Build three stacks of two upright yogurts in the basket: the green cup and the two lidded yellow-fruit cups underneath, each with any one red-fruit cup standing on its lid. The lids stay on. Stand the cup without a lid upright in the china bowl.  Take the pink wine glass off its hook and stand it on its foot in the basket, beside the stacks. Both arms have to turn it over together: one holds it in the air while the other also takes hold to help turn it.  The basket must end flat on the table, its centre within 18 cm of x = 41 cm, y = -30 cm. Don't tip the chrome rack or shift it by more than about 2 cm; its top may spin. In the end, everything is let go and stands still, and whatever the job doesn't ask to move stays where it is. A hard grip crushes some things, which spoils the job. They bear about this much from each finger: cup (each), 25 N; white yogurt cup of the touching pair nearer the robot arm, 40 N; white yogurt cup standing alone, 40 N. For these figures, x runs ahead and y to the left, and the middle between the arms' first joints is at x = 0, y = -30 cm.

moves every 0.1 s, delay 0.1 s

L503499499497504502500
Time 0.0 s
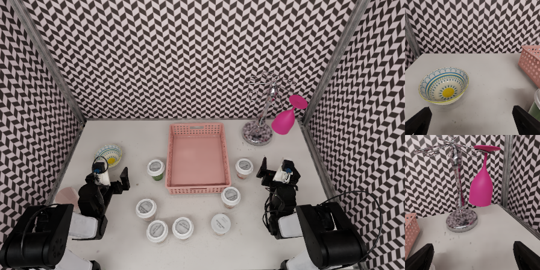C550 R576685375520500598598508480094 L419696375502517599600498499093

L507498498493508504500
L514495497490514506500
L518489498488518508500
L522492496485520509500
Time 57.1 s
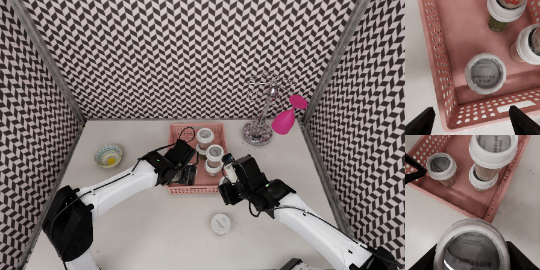C550 R526683351470579553587500550072 L481693363508587549597504477085

R476482512 L491492457499523497500
R475488512501501500500 L492490458500523497500
R473489514 L492490459500523497500
R472490516503501502500 L491492458500524497500
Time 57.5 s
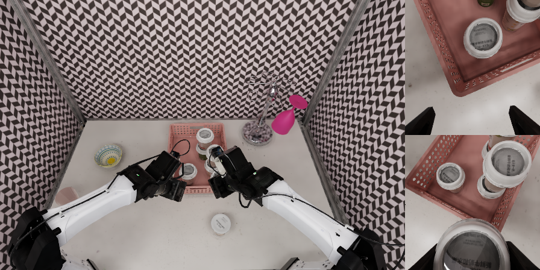C550 R518682354471582550586500551072 L475691350518587546591503459085

R471490517504501502500 L490494456499524497500
R470491518504502503500 L491495453498524498500
R469490520505502503500 L492496452497523499500
R476488517505502504500 L496499464497518500500
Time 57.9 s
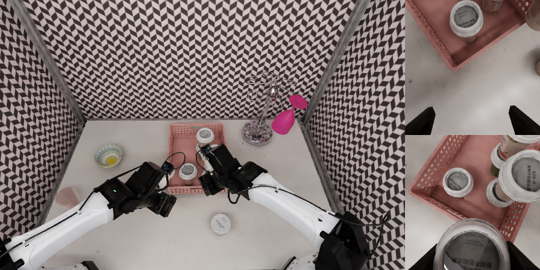C550 R511684356472583548586499552072 L470687339529585543581502442085

R478488517506502504500 L499501465496516500500
R479487516506502504500 L502503464496515500500
R477488517506501504500 L501502463496514500500
R480488514505501504500 L501501471496510500500
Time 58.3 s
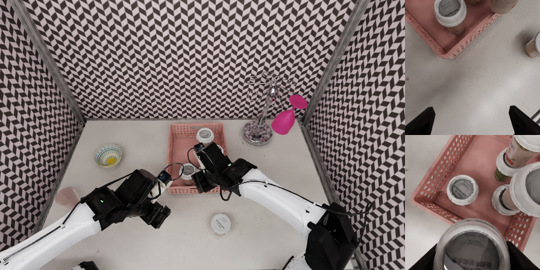C550 R507685359472583548586499551072 L469686332533586540575502433085

R483488513505501504500 L503501476497508500500
R484487512505502504500 L504504477496507500500
R483487512506501504500 L505503478497507500500
R484487512505501504500 L503502480497505499500
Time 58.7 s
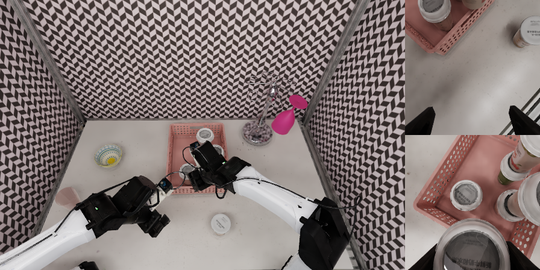C550 R503685360472583548586499551072 L470686326535586537569502428085

R485488512505501504500 L503502482497505499500
R485487512505501504500 L502502483497504500500
R486488511505501504500 L502502483497503500500
R486488510505501504500 L502502484497503500500
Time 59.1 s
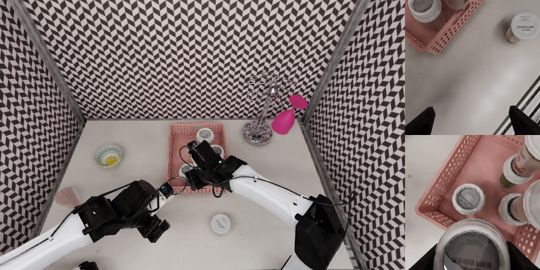C550 R501686361472583548586499551073 L471685322537586535566502425085

R487487510505501504500 L501502488497502499500
R488486509505501504500 L500502491
R490486509506501503500 L500502492
R491486509505501503500 L500502492
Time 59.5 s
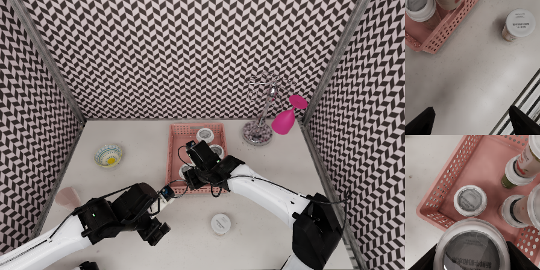C550 R500686362472583548586499551073 L471685321537586534565502424085

R491487508505501503500 L500502492
R491487508505501504500 L500502493
R493489507504501503500 L501503493
R495493505503501502500 L501503495
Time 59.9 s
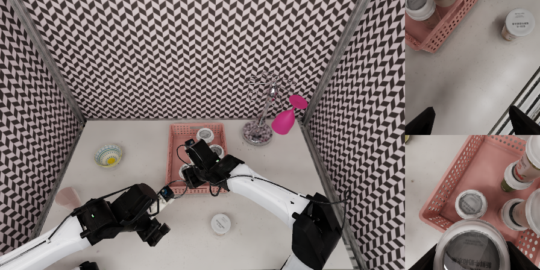C550 R499684363471581551586500551073 L471685320537586534565501424085

R497495503 L501502496
R499499501 L501500498
hold
hold
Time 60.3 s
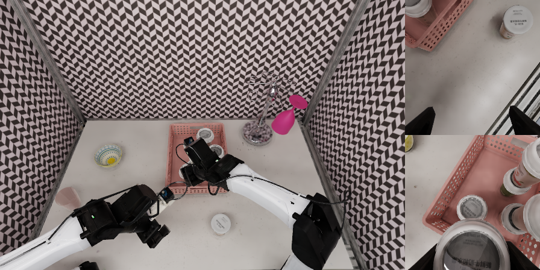C550 R498682364470579553587500550073 L471686319538587532565500424085

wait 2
R496501507
R492501514
R488501523
R488501525
R492501521
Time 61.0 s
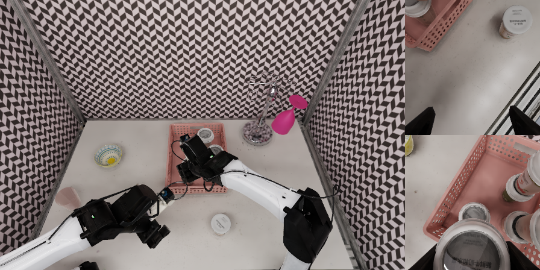C550 R494683368470579553587500550073 L471686319538587532565500424085

R495502517
R497504513
R496504510
R498507506498497499500
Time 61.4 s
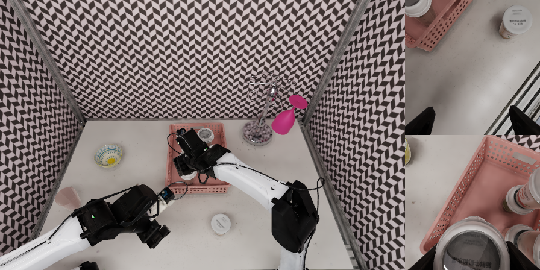C550 R490684375470579554587500548073 L471686319538587532565500424085

R500509504498497499500
R501508502498498499500
R501508502
R500509501
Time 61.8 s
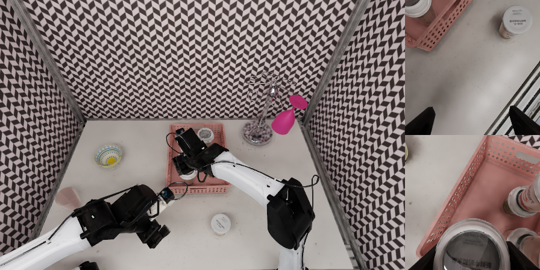C550 R490686376471580553587499549073 L471686319538587532565500424085

R500508501
R501509500
R502510499
R503510498
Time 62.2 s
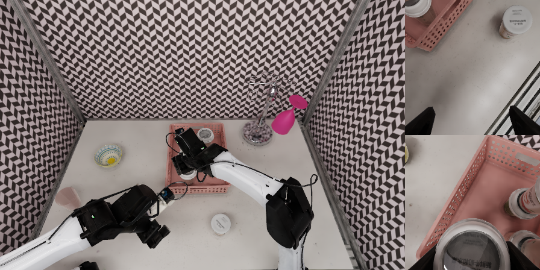C550 R489686377470578554587500549073 L471686319538587532565500424085

R504510498498498499500
R504510498498498499500
R503509498
R502504499
